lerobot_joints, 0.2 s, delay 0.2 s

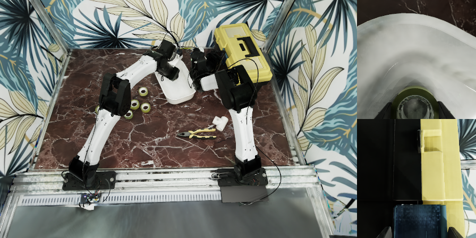R joints 20 130 77 43 68 -75, 542 -268 130, 67 -74 -9, 1 -11 99, 57. L joints -32 153 137 -44 4 6, 531 -34 24, 39 -32 -86, -63 -78 1, 47. Camera -174 -34 842, 47 -2 -88, -3 -100 1
{"right_j1.pos": 20.1, "right_j2.pos": 130.5, "right_j3.pos": 76.9, "right_j4.pos": 42.7, "right_j5.pos": 68.1, "right_j6.pos": -75.2, "right_grip.pos": 63, "left_j1.pos": -32.0, "left_j2.pos": 152.5, "left_j3.pos": 137.3, "left_j4.pos": -43.9, "left_j5.pos": 3.8, "left_j6.pos": 5.7, "left_grip.pos": 52}

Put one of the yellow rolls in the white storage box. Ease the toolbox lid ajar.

{"right_j1.pos": 20.1, "right_j2.pos": 130.5, "right_j3.pos": 76.9, "right_j4.pos": 42.7, "right_j5.pos": 68.1, "right_j6.pos": -75.2, "right_grip.pos": 52, "left_j1.pos": -32.0, "left_j2.pos": 153.2, "left_j3.pos": 138.1, "left_j4.pos": -42.4, "left_j5.pos": 3.3, "left_j6.pos": 5.4, "left_grip.pos": 39}
